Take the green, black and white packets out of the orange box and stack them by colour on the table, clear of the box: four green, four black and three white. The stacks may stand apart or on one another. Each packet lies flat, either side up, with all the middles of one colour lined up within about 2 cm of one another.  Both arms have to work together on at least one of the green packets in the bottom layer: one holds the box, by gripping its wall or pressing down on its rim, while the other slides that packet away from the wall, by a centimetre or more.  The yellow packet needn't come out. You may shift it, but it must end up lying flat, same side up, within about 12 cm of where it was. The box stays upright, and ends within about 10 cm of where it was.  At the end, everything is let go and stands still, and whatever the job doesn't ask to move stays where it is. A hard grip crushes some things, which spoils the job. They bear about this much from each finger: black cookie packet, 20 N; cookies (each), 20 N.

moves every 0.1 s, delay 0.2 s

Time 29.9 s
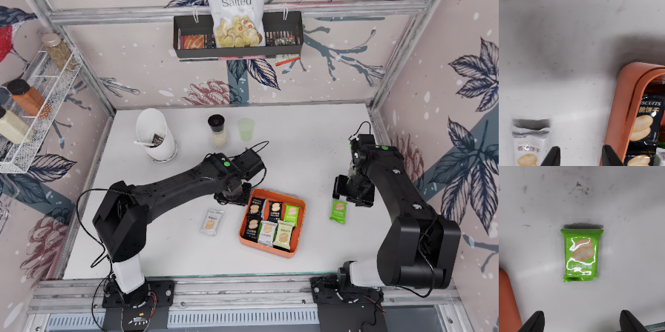C559 R573694331501600502596500472060 L481699339501598520598503478034

L477481516508508495500
L483480515508507495500
L492479514508506494500
L494479513508505494500
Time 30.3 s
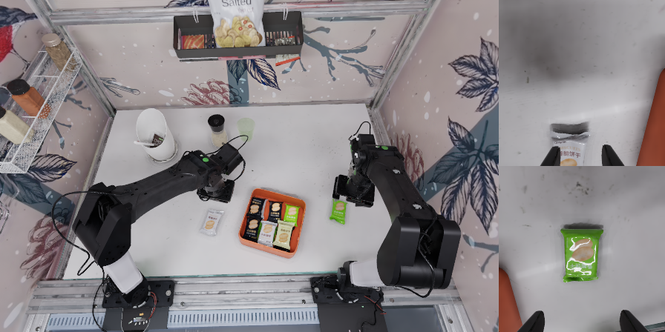C559 R573694331501600502596500472060 L470700342502598520596504474034

L495480512507505494500
L494479511507504495500
L496479512507503495500
L497479511507503495500
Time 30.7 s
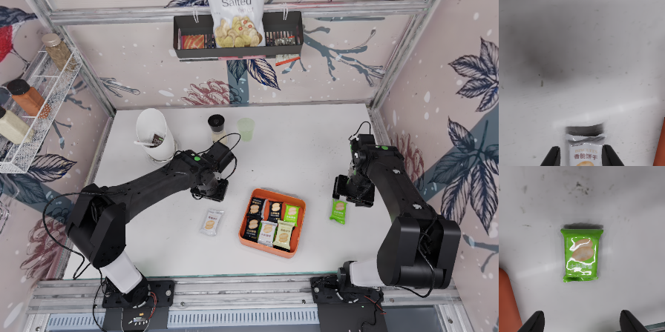C559 R573694331501600502596500472060 L466701343503598519596503471034

L497479511507502495500
L496479510508502495500
L497479510508502494500
L500479509508502494500
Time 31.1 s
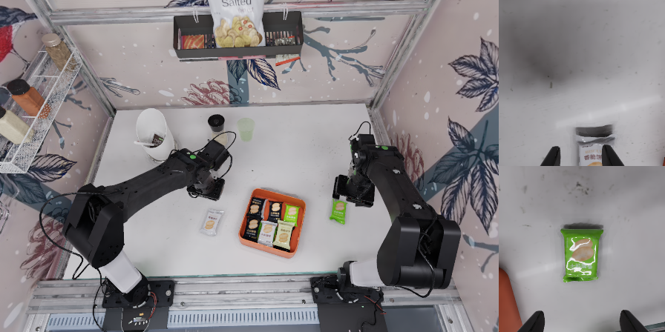C559 R573694331501600502596500472060 L463701344502598519595504469034

L503478510508501494500
L505478510507501495500
L505479509507501495500
L505479509507501495500
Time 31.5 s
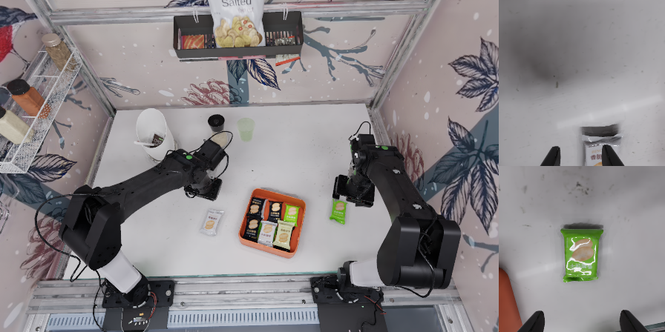C559 R573694331501600502596500472060 L462701344503598520595503468034

L505479509507500495500
L504480509507500495500
L504484508505500496500
L503491506503500497500
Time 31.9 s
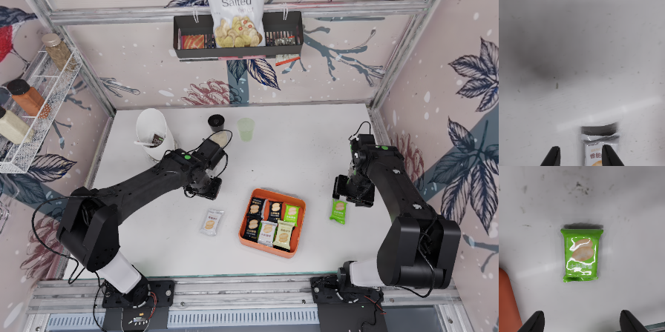C559 R573694331501600502596500472060 L463698345505597523595502468034

L503496504
L502499502
hold
hold
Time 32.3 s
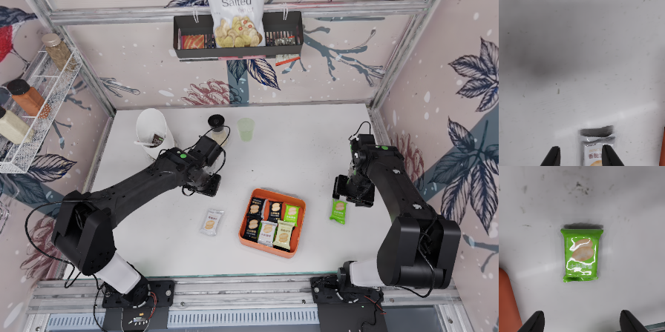C559 R573694331501600502596500472060 L463696347507596526595501468034

hold
hold
hold
L512501497500499500518
L524501494500499499518
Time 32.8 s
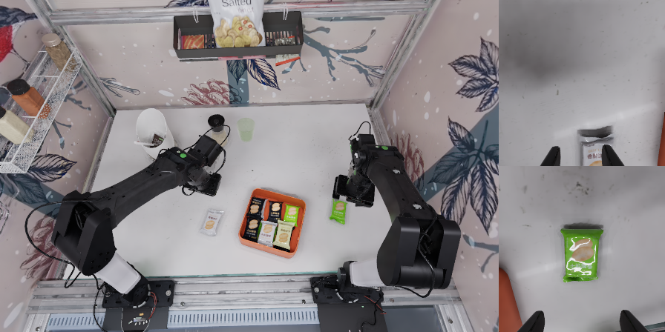C559 R573694331501600502596500472060 L463695347508596526595501468034

L536502492499497499510
L543506488498497499500
L540509487497495500500
L537509487497494501500
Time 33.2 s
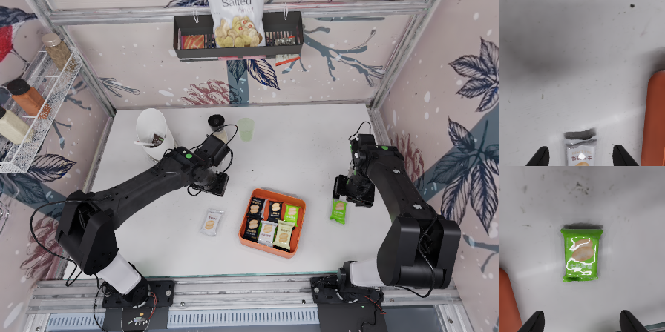C559 R573694331501600502596500472060 L474693346512595527594497467051

L537508488497493501500
L537508488498493501500
L537509487498493502500
L536510486498493503500
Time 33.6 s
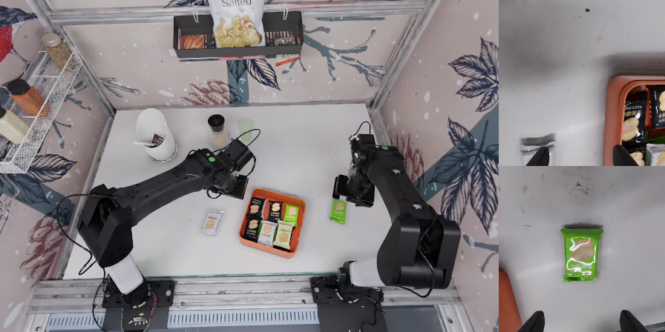C559 R573694331501600502596500472060 L490693343515595526595493470051

L536510487498493503500
L533510487498493503500
L528511488498493503500
L523511489498494504500
